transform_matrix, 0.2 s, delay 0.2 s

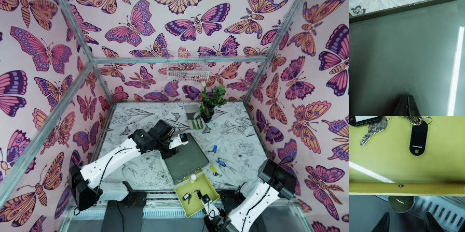R -85 -122 43, 35 17 -92, 46 -89 1, 43. L 176 38 223, 13 -58 -81, -98 -21 -1, 0. Camera -153 47 902, 64 0 -77, -1 -100 -1
right matrix: 0.819 0.458 0.346 -0.085 0.427 -0.889 0.165 -0.122 0.384 0.013 -0.923 0.043; gripper: 0.043
left matrix: 0.167 -0.977 0.130 0.176 -0.790 -0.212 -0.575 0.038 0.590 -0.007 -0.808 0.223; gripper: 0.000

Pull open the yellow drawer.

right matrix: 0.811 0.462 0.360 -0.083 0.425 -0.887 0.180 -0.120 0.402 0.007 -0.916 0.045; gripper: 0.044
left matrix: 0.176 -0.977 0.123 0.174 -0.800 -0.215 -0.560 0.040 0.574 0.000 -0.819 0.219
